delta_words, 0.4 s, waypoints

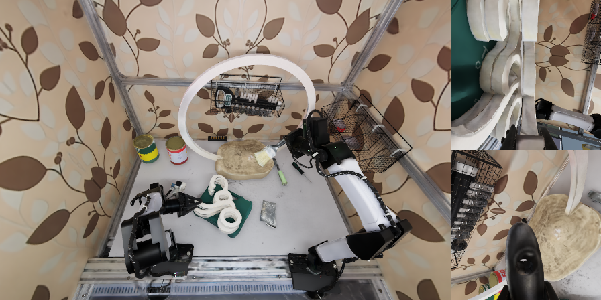R 282 545 542, -17 59 79, 50 75 -44, 25. L -85 766 359, 93 26 27, 24 -97 11, 17. Camera 909, 3 75 66, 100 -4 0

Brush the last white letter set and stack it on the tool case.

R left 6 up 2 away 2 ccw 2 tipleft 1 close 10 L left 4 down 26 near 4 tipnear 8 ccw 1 tipleft 22 open 22
